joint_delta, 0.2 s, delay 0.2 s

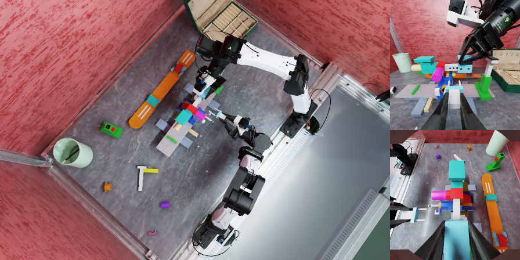R joints 19 115 113 -73 -43 -69, 366 -54 213, -4 69 -72, 100 6 0, 36. L joints -77 114 50 72 -82 8, 244 -39 179, 100 7 3, 7 -100 0, 17. Camera 149 255 1323, 13 -16 -98, -77 -64 0

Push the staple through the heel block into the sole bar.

R521507504525506527464 L500500500500500500483
